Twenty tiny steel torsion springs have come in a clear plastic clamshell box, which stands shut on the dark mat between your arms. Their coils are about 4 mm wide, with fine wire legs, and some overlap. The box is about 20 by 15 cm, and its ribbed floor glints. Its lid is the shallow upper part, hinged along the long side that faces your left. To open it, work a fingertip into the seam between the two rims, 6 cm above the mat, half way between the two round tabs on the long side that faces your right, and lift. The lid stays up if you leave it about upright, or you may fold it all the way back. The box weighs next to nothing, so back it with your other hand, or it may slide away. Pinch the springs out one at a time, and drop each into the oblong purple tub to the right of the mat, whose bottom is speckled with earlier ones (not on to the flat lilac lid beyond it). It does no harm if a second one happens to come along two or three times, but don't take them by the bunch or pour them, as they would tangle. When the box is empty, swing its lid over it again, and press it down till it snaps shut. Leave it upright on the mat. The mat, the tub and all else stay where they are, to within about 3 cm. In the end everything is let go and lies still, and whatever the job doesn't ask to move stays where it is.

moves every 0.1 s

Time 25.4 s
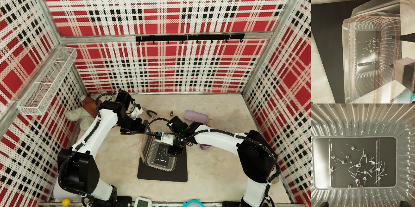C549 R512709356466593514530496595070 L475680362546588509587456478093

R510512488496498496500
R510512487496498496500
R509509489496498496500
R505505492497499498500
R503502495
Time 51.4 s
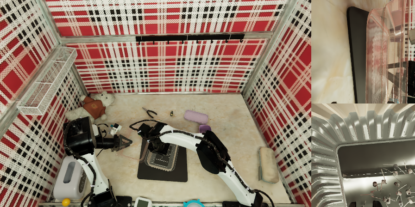C549 R497722356508599510593496464018 L456715367590539518541409492048

R499509499
R499506499
R500504499
R500504499
R500504499
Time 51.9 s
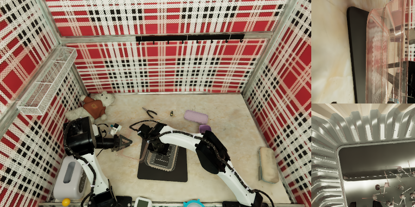C549 R496723356508599510593497464018 L456715367590539518541409492048

R501504499
R501503499
R501503499
R501503499
R501503499
R501503499
R501503499
R501503499
R501503499499500500495
R501503499499500500495
R501503499499500500495
R502503498499500500495
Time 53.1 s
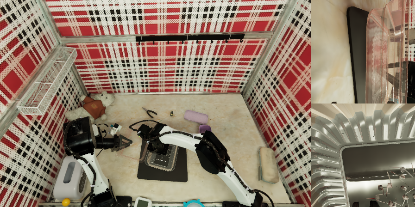C549 R496723356507599511593497464011 L456715367590539518541409492048

R503503498498500499495
R503503498498500499495
R504503498498500499495
R504503497
R504503497
R504503498
R504495498498500499509
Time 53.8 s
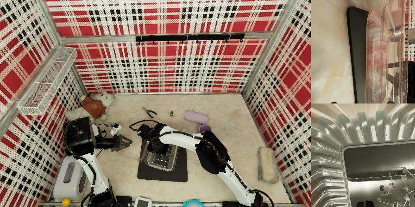C549 R495723357506599511593498464004 L456715367590539518541409492048

R504488498
R504474498
R503459498
R506440501499496500500
R508426505501491502500
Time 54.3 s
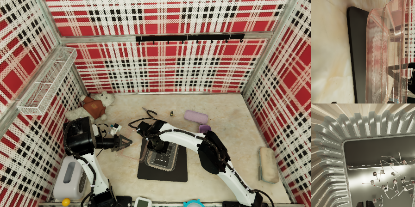C549 R496716356509599510594495465004 L456715367590539518541409492048

R523432508501483502500
R535436511502477502500
R543447516504475504500
R544460519504474505500
R531472517505477506500
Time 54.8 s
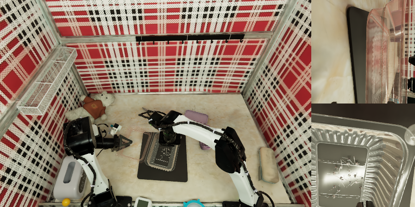C549 R511704358510599509598492484004 L456715367590539518541409492048

R524478519506476507500
R523479520506475508500
R519477518506478509500
R522473522507478510500
R524473524508476510500
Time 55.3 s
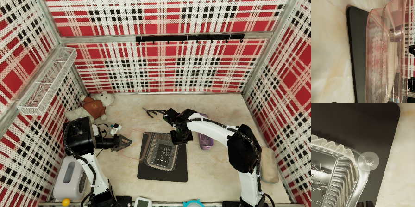C549 R527706362506599509599493510004 L456715367590539518541409492048

R521475520508478509500
R523476521508477509500
R524477521508475509500
R520477519508477508500
R523476522508476508500
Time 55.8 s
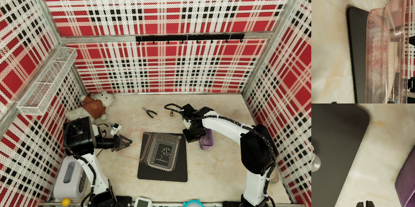C549 R542706366501600510595496532004 L456715367590539518541409492048

R524476522509475508500
R520477519508477508500
R525477520509476508500
R526477521509474508500
R521478518509477507500
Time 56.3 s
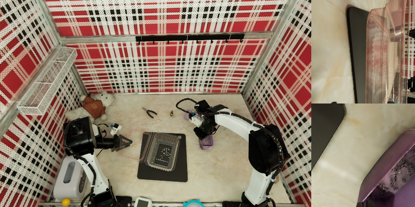C549 R556707371495599510585499552004 L456715367590539518541409492048

R517485517509477507500
R510490515509478507500
R507493513509479507500
R505492514509483507500
R501492514509486506500
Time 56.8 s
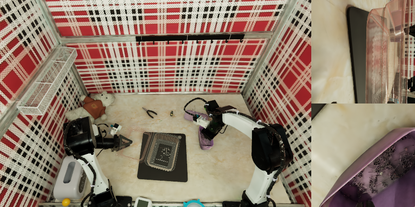C549 R563711373490599510573501568004 L456715367590539518541409492048

R497492513508489506500
R495493511507491506500
R495494511506492505500
R496495510506493505500
R496496510505494505500
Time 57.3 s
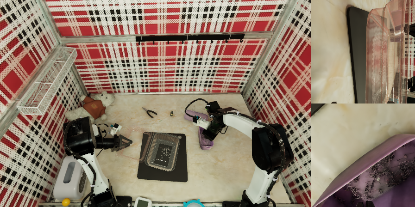C549 R564713374488599512567499574004 L456715367590539518541409492048

R497498509505495505500
R496495509504496505514
R496492509504497504513
R495490510504497504508
R495489509504498504500
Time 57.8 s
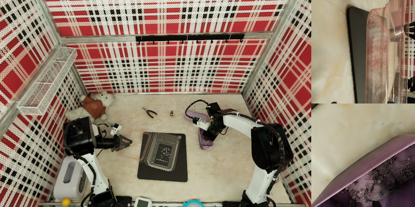C549 R564715374488599511565499576017 L456715367590539518541409492048

R495489509504498504500
R495489509504498505500
R496489509504498504500
R497489508504499503500
R497490507504499502500
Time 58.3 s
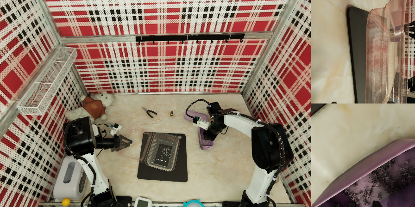C549 R564714375485598512564500577017 L456715367590539518541409492048

R497491506503500502500
R498493504
R499494502
R500496501
R501496500
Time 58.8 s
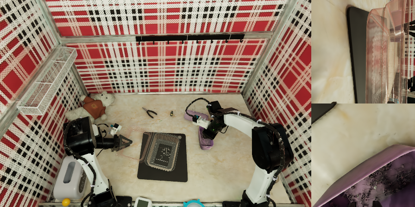C549 R563713376483598514564500577017 L456715367590539518541409492048

R501497500
hold
hold
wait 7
R497490498499498499500
R493478496499497499500
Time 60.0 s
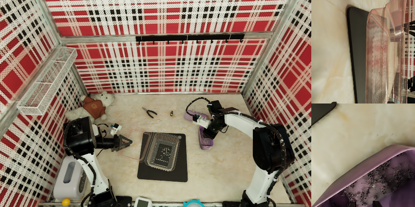C549 R563711376483598515564499577017 L456715367590539518541409492048

R480473494500493498500
R469474490500490497500
R463480486499489497500
R462490484497489496500
R463498485497490495500
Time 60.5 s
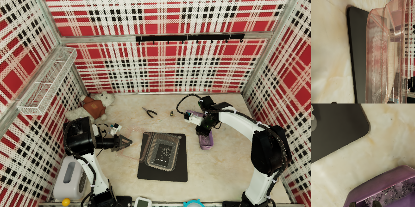C549 R550701375482597515553497585017 L456715367590539518541409492048

R461504486496490494500
R473510489496494494500
R474514489495494494500
R472514489495494494500
R463512490496492494500
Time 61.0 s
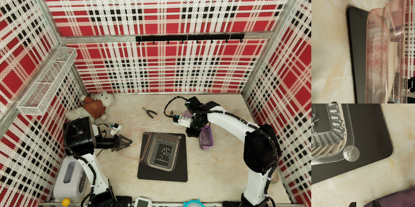C549 R536700372483598511542497591017 L456715367590539518541409492048

R471511491497493495500
R471512489497493494500
R471512488496493493500
R463512489497492493500
R472514489497493494500
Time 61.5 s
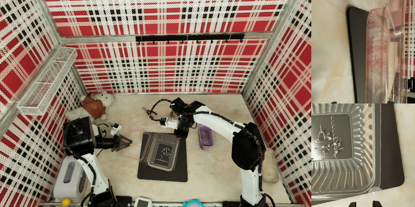C549 R521700370483598509531496595017 L456715367590539518541409492048

R473514487496493494500
R473514488496493493500
R466513489497492493500
R473515488497493493500
R479520484496494493500
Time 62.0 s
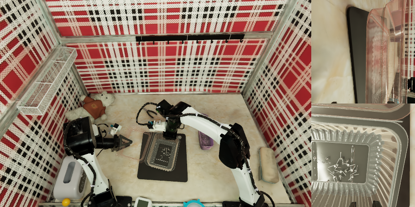C549 R507700367484598507520496598017 L456715367590539518541409492048

R486524487496496492500
R486525489497496493500
R486525490497496493500
R491521491498497494500
R494520493498499495500
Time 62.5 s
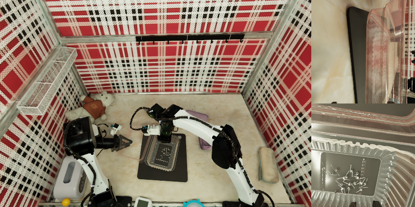C549 R502703365486599505516498599017 L456715367590539518541409492048

R498521494498500495500
R498523494498500495500
R497526493498500495500
R497529492498499495500
R497531492498499495500
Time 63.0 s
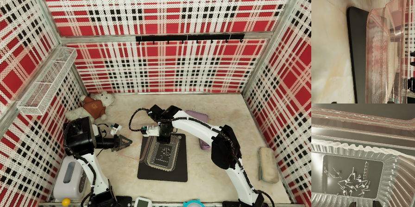C549 R501704364486599504515498599017 L456715367590539518541409492048

R499530493498500495500
R499526494498500495500
R500524495498500495500
R501522495498500495500
R501522495498500495500
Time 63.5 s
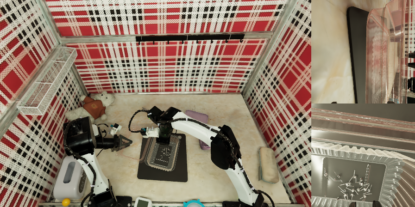C549 R500706363486599504515498599017 L456715367590539518541409492048

R501522495498500495500
R501520495498500495500
R502513497499500496500
R501504499
R501498501
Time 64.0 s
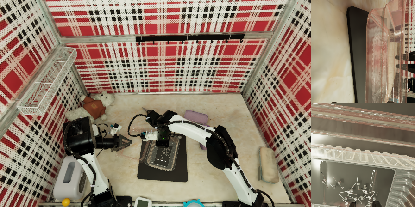C549 R500712362491600502515499599017 L456715367590539518541409492048

R501497500
R500497500
R500498500
R500498500
R499498500
R500498500
R500498500
R500498500
R500498500
R498507498500497501500
R496515496500494501500
R496514496500494501500
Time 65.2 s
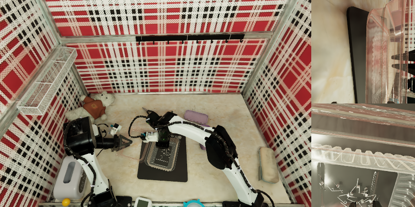C549 R501715361492600502514499599017 L456715367590539518541409492048

R493514496501493502500
R492514497501492502500
R493516497500492502500
R493514497500493502500
R494513497500494501500
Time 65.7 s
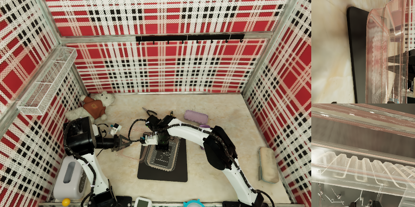C549 R499719361491600503509498600017 L456715367590539518541409492048

R496514497499495501500
R496515497499496500500
R498517498498497500500
R498518498498497500500
R498517497498497499500
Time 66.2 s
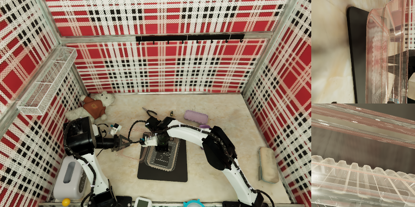C549 R499721361490599504507497600017 L456715367590539518541409492048

R499515497498497499500
R499512497498497499500
R499510497498497500500
R499510497498498499500
R499510497498498499500
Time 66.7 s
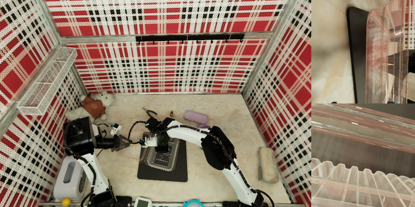C549 R499722361490599504506497600017 L456715367590539518541409492048

R499508497
R499505498
R499503498
R499503498
R499503498
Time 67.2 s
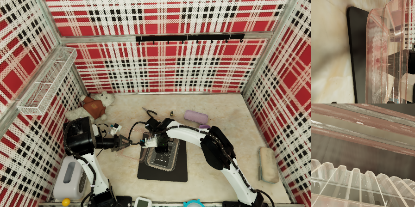C549 R499723360490599503505498600017 L456715367590539518541409492048

R499503498
R499503498
R499503499
R499503498
R500503498
R500503499
R501503499
R501503499
R500503499
R501503499
R500503499499500500495
R501502499499500500495
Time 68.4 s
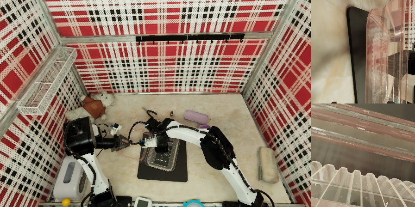C549 R498723360490599502505498600016 L456715367590539518541409492048

R501503499499500500495
R502503499500500499495
R502503499500500499495
R503503499500500499495
R504503499500500498495
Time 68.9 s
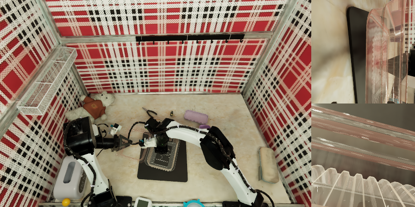C549 R497723360488599502505499600002 L456715367590539518541409492048

R504503500
R505503500
R504503500
R504503501500500499509
R504496501
R504490501
R503481501
R503472501
R506464500
R507456502
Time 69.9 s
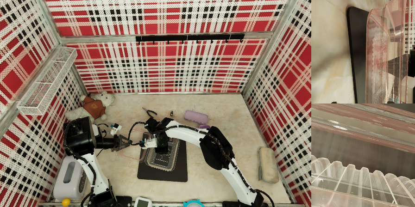C549 R499723358492600499504502600002 L456715367590539518541409492048

R509454503503500502500
R511451504504500504500
R508452507505501506500
R504453508506501507500
R501456510506501507500
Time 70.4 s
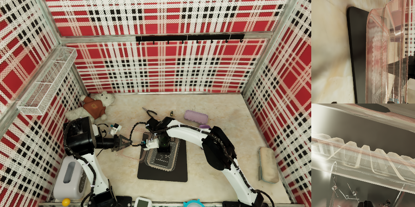C549 R502720356495600496503504600002 L456715367590539518541409492048

R500460510506501506500
R500461510506501506500
R500461510506501506500
R499463510506501507500
R498469509505501506500
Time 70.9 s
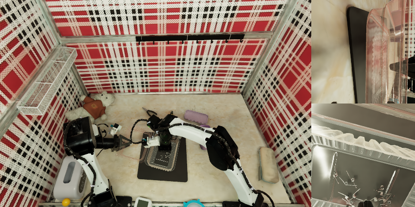C549 R503714358492600499504501600002 L456715367590539518541409492048

R497479506504501504500
R497491503
R498499501
hold
R498501500
R498501500
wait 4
R504490502500502500500
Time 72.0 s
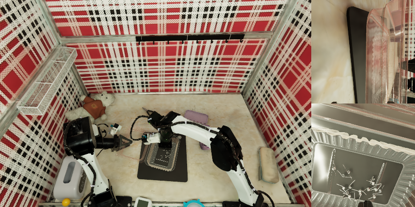C549 R502710359490599502504499600002 L456715367590539518541409492048

R508479503500504501500
R522468507500509502500
R536459511500513502500
R546466513501515503500
R550482511500515502500
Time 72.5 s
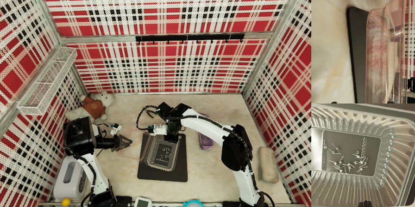C549 R512698363487599506516496599002 L456715367590539518541409492048

R549501507498513501500
R529508505498508501500
R526508507499508502500
R528504510501509504500
R536502510501511504500
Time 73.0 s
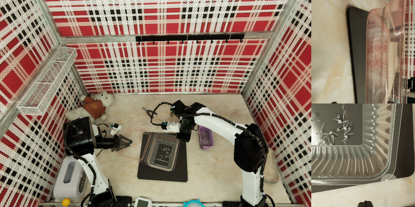C549 R528700366489599506530498596002 L456715367590539518541409492048

R527499509501509504500
R526499510501509505500
R528502509501509505500
R536505508500510504500
R527502507500508504500
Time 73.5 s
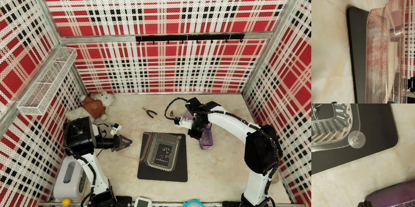C549 R543700370488599509544497590002 L456715367590539518541409492048

R526501509501507504500
R527503509501507504500
R535505508500508505500
R527503506500506504500
R522509505501505504500
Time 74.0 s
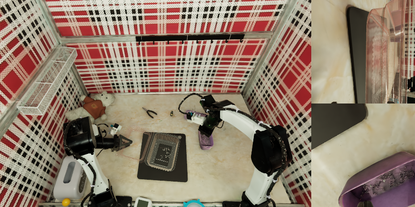C549 R556701374487598512556498583002 L456715367590539518541409492048

R515514504502504504500
R514518502501504504500
R515516504501505504500
R511511505502504504500
R505512503502502503500
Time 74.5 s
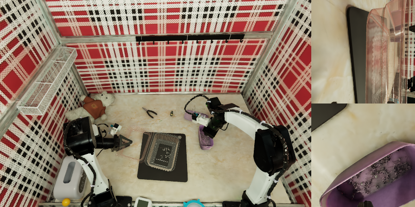C549 R562706375486598513562498579002 L456715367590539518541409492048

R500512500501501503500
R499512499501501503500
R499512499500501503500
R500513498500501503500
R501514499500502503500
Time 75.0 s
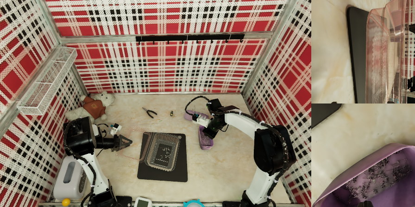C549 R563709376485598515562497578002 L456715367590539518541409492048

R501515497499502502500
R500512497499502502516
R499509498499501502516
R499508497498501502509
R499508496
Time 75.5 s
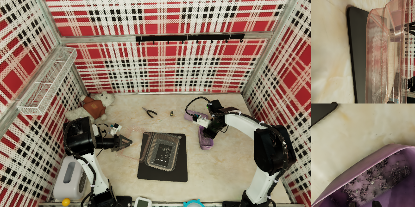C549 R563710376485597517563496578017 L456715367590539518541409492048

R500508496498501502500
R500508496498501502500
R500508495
R500506497
R499503499
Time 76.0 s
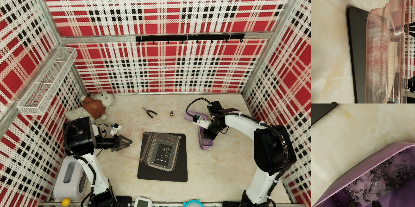C549 R563712375484597516564498577017 L456715367590539518541409492048

R499502500
R500502499
R500502499
R501502499
R501502499
R500502499
R500502499
hold
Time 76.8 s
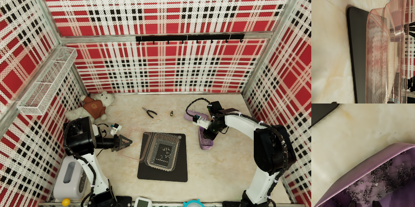C549 R563712375483597515564499577017 L456715367590539518541409492048

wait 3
R497489499500498499500
R494479498499497499500
R482473493499494498500
R470468491500491498500
R468473488501490498500
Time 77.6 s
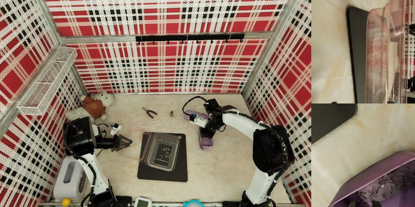C549 R557707374483598513559500581017 L456715367590539518541409492048

R467480484500491497500
R467486484500492497500
R464488485501492497500
R461490486501491497500
R461494487501491496500
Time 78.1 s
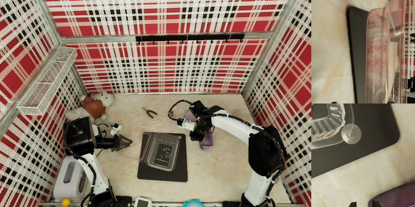C549 R541704368483598510547499588017 L456715367590539518541409492048

R463495487500492496500
R462495487501492496500
R462493487501492497500
R462493487501492497500
R462494486501492497500
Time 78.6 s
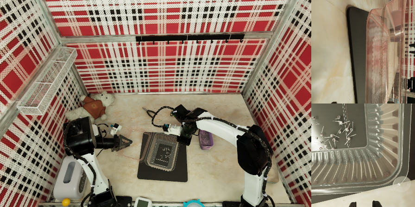C549 R525704362485599506535499594017 L456715367590539518541409492048

R462494486501492497500
R463494486501492496500
R462494485501491496500
R462495485500491496500
R465495484500491496500
